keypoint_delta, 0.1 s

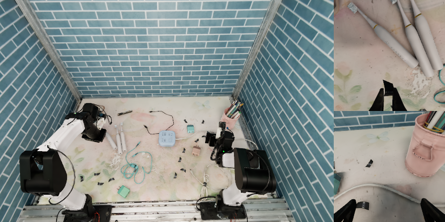R 287 819 518, 7 47 88, 100 1 -9, 92. L -356 768 451, -3 98 20, 98 6 -17, 13. Camera 881, 0 76 65, 100 0 0

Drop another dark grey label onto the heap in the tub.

R500500500 L463495564475485547501487535
